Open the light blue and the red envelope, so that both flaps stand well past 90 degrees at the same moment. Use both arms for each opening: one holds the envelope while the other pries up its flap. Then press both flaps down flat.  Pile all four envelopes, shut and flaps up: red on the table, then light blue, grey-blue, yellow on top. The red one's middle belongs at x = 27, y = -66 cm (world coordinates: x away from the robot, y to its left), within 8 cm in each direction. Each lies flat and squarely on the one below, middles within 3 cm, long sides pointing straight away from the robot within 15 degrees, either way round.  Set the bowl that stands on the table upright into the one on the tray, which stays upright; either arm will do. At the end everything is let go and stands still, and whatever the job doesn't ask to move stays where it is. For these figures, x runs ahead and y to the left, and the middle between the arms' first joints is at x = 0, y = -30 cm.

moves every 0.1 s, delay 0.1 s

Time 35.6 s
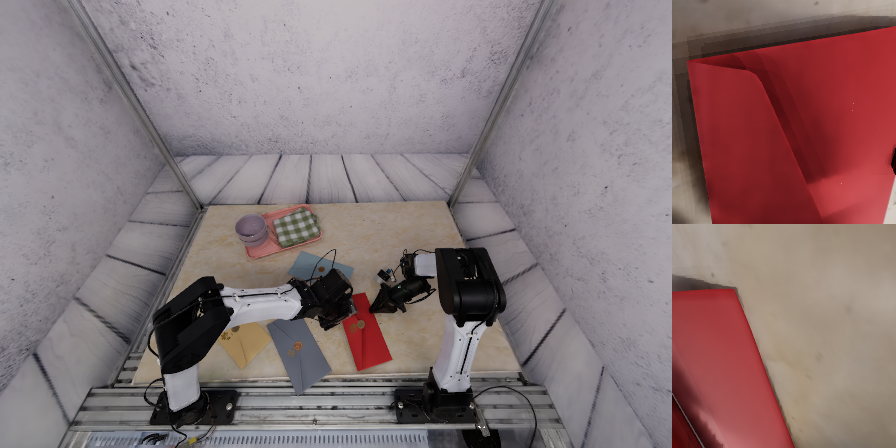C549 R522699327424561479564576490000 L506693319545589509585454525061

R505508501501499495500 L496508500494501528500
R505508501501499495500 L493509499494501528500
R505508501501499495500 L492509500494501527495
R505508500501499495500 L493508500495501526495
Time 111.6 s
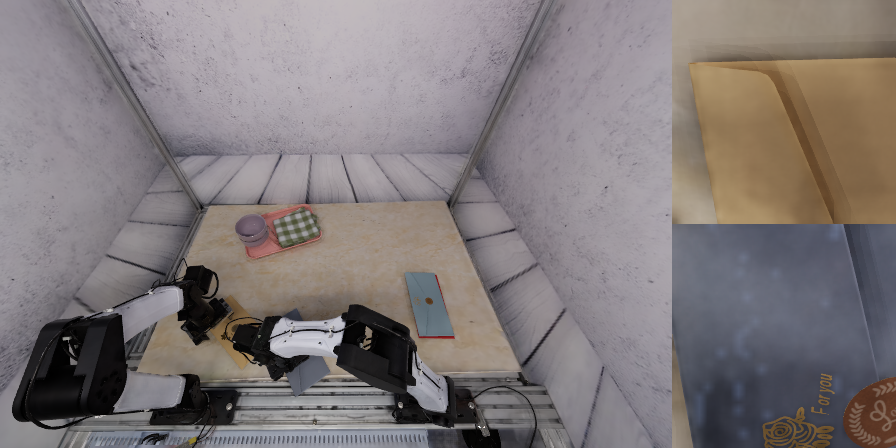C549 R464700290499600500584501554053 L404698312503600499567498574072

R502507498499500499491 L498503502
R503507498499500498491 L498503502
R504507499499500498495 L498503502
R503507499499500498495 L498503502
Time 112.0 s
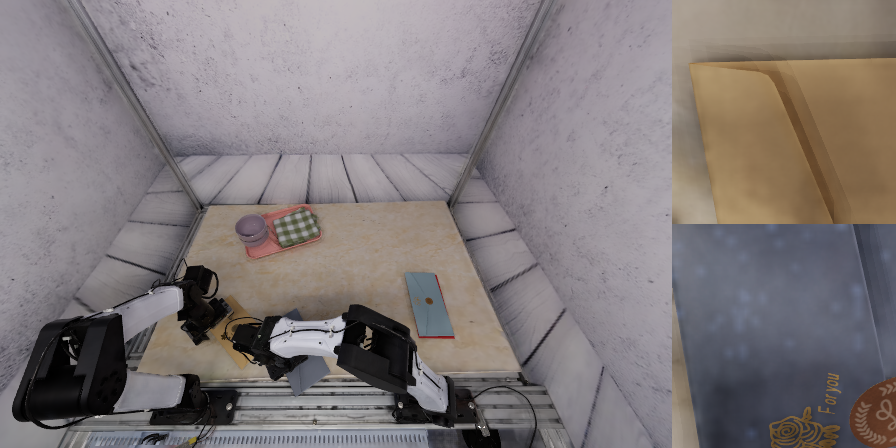C549 R464700290498600500584501554049 L404698312504600499567498574072

R503507499499500498495 L498503502500500501495
R503507499499500498506 L498503502500500501495
R503507499 L499502503501500501491
R503507499 L499502503501500500491
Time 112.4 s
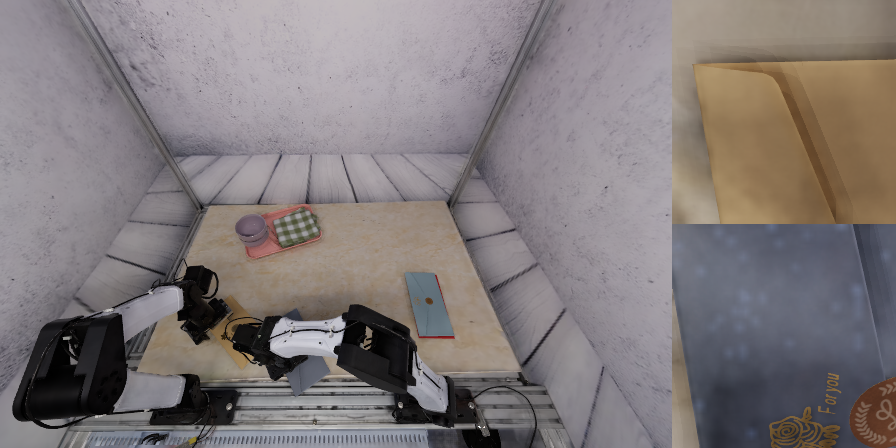C549 R464700290498600500584501554049 L404698312503600499567498574067

R503507499 L499503502500500500491
R503507499 L499502501500500500491
R503507499 L500502501500500500491
R503507499 L499502500500500500491
